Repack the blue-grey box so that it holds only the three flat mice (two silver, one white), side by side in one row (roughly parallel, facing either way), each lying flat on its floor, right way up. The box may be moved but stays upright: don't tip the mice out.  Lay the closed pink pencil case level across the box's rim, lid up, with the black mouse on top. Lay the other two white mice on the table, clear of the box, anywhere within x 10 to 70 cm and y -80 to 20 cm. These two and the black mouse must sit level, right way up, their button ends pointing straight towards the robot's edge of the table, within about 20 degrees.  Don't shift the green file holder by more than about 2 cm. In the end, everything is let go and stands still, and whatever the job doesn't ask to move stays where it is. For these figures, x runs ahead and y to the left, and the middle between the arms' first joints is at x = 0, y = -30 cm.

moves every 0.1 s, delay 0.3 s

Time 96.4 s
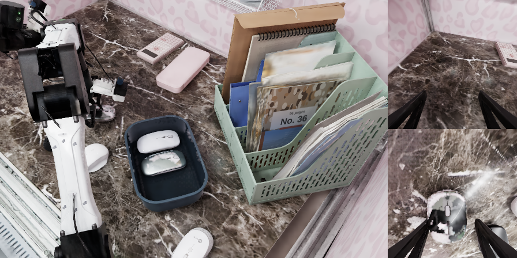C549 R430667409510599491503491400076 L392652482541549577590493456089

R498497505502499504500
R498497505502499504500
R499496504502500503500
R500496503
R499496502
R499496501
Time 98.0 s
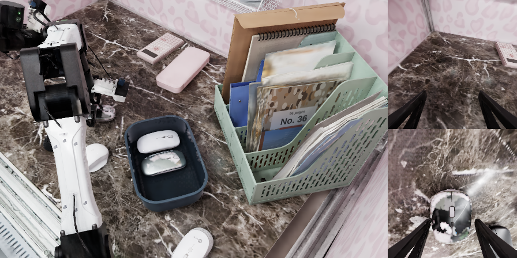C549 R430668411506600493504492400076 L392652482541549577590493456089

hold
hold
R500500500500500500469
R501500500500500500469
R500500500500500500483
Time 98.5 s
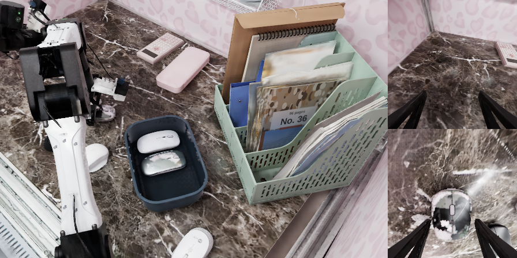C549 R430667411506600493504493400076 L392652482541549577590493456089

R500500499500500500490
R500500500500500500490
R500500500500500500490
hold
hold
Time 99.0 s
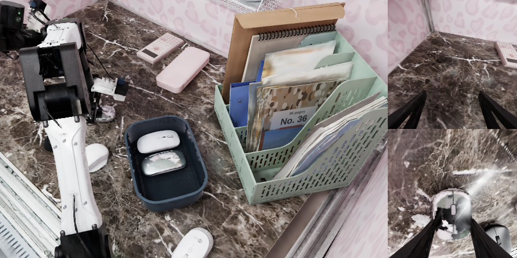C549 R430667411506600493504493400056 L392652482541549577590493456089

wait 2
R500483500
R500466499
R511451488500499500490
R522445475499497499490
R532456463497496499490
R536468462497495499490
R535482464497495498490
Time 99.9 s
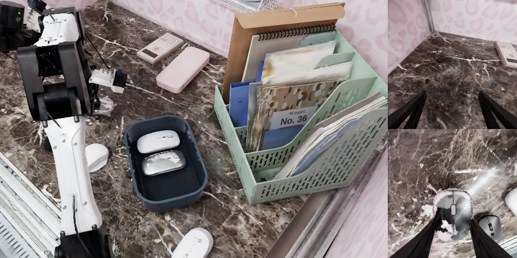C549 R430658410506600496504495400056 L392652482541549577590493456089

R525493476498495498490
R524498480500494498490
R526499480501493499490
R532499474501493499490
R527497483502494499490
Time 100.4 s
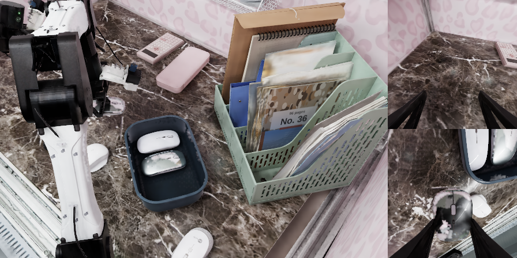C549 R443645396506600492507492401056 L392652482541549577590493456089

R527498484503494498490
R527501482503493498490
R531504474501493498490
R528501481502494498490
R528500483502494498490
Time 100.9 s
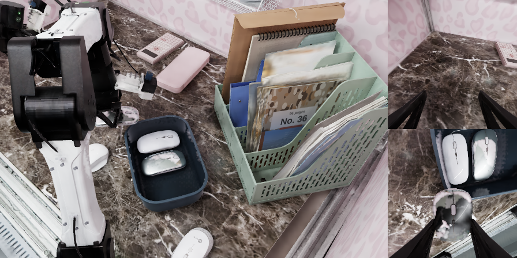C549 R453644385506600493512492401056 L392652482541549577590493456089

R528502481502493498490
R532504475501492498490
R527502481501493498490
R527501482501493498490
R528502480501492498490
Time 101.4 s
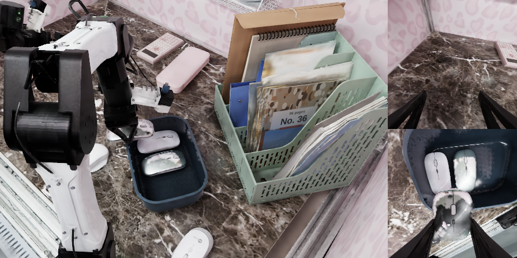C549 R464645374506600493516492402056 L392652482541549577590493456089

R532504473500492498490
R528502479500493498490
R527504481500492498490
R528507480500491498490
R531509474499491498490
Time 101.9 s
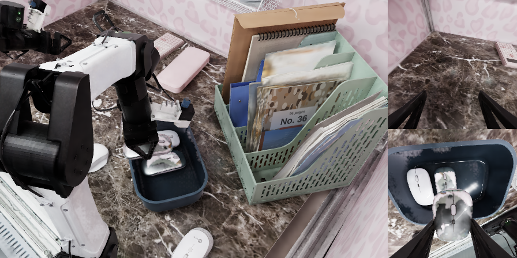C549 R475644363507600494520493402056 L392652482541549577590493456089

R526506480500492498490
R519518490501493498490
R513530497501493498490
R510534500500495499490
R510532504501497498490
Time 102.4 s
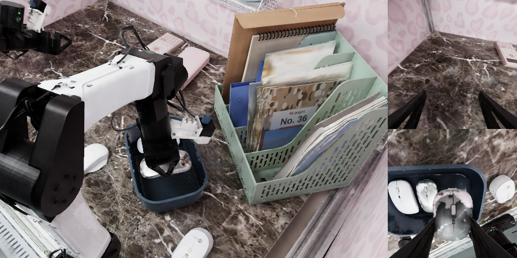C549 R485646353508600495524493403056 L392652482541549577590493456089

R509528509502498498490
R507527508
R506524507
R506519506
R506517505
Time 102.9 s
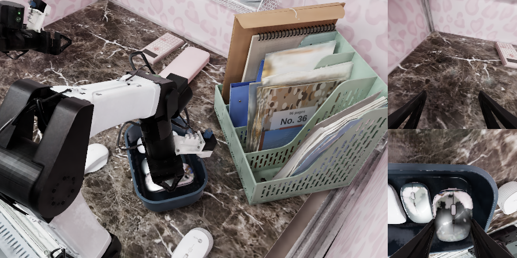C549 R486656351508600495528493404056 L392652482541549577590493456089

R505516504
R505517503
R504517502
R504517502
R504514502
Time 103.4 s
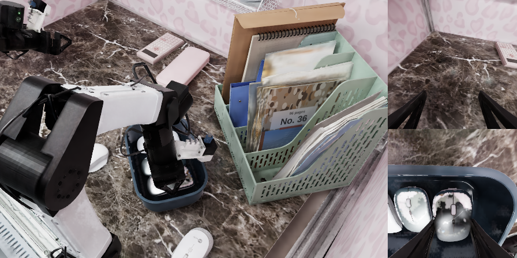C549 R487661352509600497529494404056 L392652482541549577590493456089

R504511501
R503509501
R503508500
R502508500
R502508500
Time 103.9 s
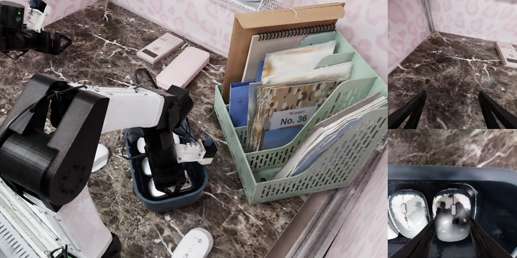C549 R487664352509600497529494404056 L392652482541549577590493456089

R502507499
R502504499
R502501500
hold
hold
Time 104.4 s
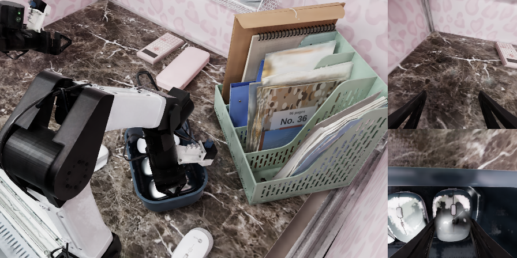C549 R488666352509600496529493405056 L392652482541549577590493456089

hold
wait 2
R500497500500500500514 L510500493
R500494500500500500511 L521500487
R499480501500500500507 L526500483500500501500
R499465502 L523500485
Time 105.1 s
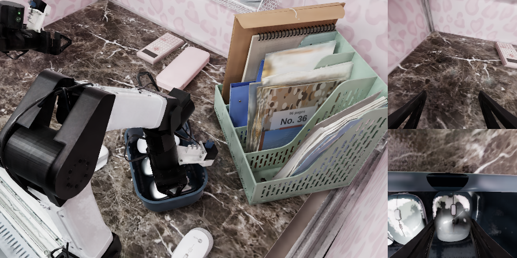C549 R488666352509599495529493405057 L393652481541549577589493456089

R499460503 L515500492499496501500
R498454502 L513500494499495501500
R496454498 L513502494499496501500
R495451498 L515503492499496502500
R496457510500495498500 L518503490499496502500
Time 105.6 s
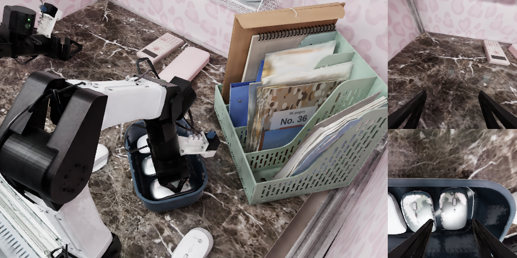C549 R489657354510599497529494405067 L404651474545548575587494452089

R497464521502490495500 L520502489499496502500
R496476520502489495500 L515501492499496502500
R499483526502488494500 L513502492499496502500
R502487532502487492500 L512503492499495502500
R503488536504486492500 L513504492499496502500
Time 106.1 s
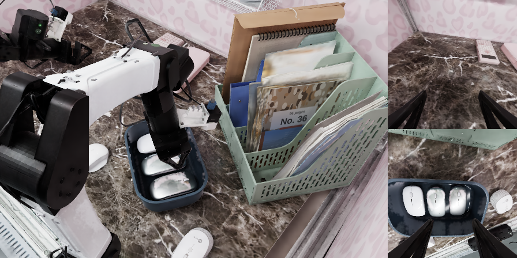C549 R489642361514599501536496407067 L414651468546549574586494450089

R504487541506485491500 L516504490499496502500
R506486544507485490500 L516503490499496502500
R506486545507486490500 L515503491499496502500
R506487548508485491500 L515503491500496502500
R506488548509484491500 L515503491500496503500
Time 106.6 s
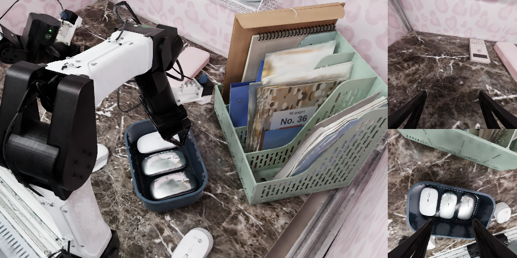C549 R490639371521598505549494413067 L420651463546550574587495450089

R506489545510485492500 L514504491500496503500
R505489548511484492500 L515503490499496503500
R505489551512483492500 L515503490499496503500
R504489550511484492500 L513504491500496503500
R504490552512484492500 L514505490500496503500
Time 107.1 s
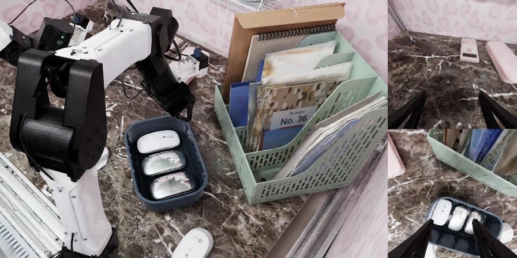C549 R492637386528594517563495423066 L429651458546550574586495449089

R503490555513483492500 L514506490500496504500
R503489551513484493500 L514504491500496504500
R502490554514483493500 L515503491500496503500
R501490557515482494500 L514504490500496503500
R499490555515483496500 L513506491500497504500
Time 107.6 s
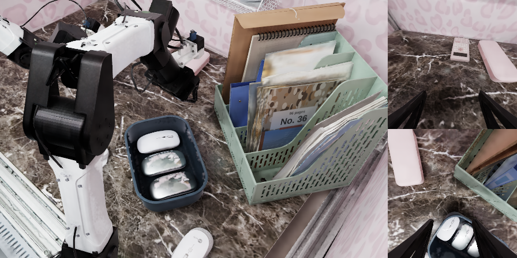C549 R495637401532590530576495435066 L438651452546550573586495449089

R498491557516482497500 L513507490500497504500
R499491559516481497500 L514507491500497504500
R499491556516482497500 L514507492500496504500
R499492557517481497500 L515508491501497504500
R500493557517481497500 L515509490501497504500
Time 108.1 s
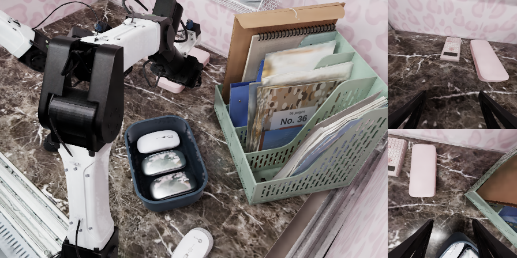C549 R496638417530584544586495450066 L446650447546551572586495449089

R501491554517483497500 L513510492501497505500
R500493555518482498500 L514511492501497504500
R499494555518481498500 L515511492501496504500
R499493552517483499500 L513511493501496504500
R499496552517483499500 L514513493501497504500
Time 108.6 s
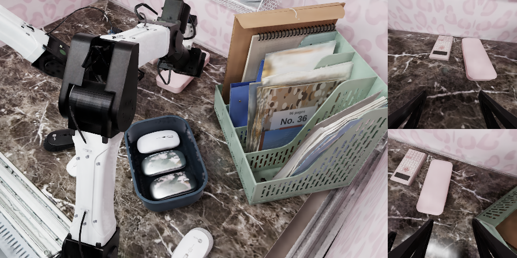C549 R497642433523578559594497467066 L455652442547552572585496448089

R498498552518482500500 L514514493501497505500
R497498548517483500500 L513514495501497505500
R497500548517483500500 L514515494501497505500
R496499546516483500500 L513516494502497504500
R496497545516483500500 L512516494502497504500
